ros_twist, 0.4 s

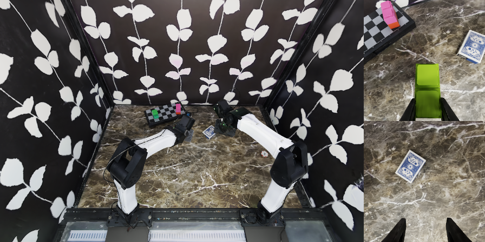R 381 -149 176, 40 -7 -92, -26 -97 -4, 51. L 405 50 130, 64 -16 -75, -30 -95 -6, 31. Camera -136 81 884, 64 -1 -77, 0 -100 2

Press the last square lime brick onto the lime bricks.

right_twist: {linear: {x: 0.000, y: 0.000, z: 0.000}, angular: {x: 0.00, y: 0.00, z: 0.00}}
right_gripper: {position: 0.052}
left_twist: {linear: {x: 0.125, y: 0.078, z: -0.004}, angular: {x: -0.01, y: 0.01, z: 0.19}}
left_gripper: {position: 0.016}
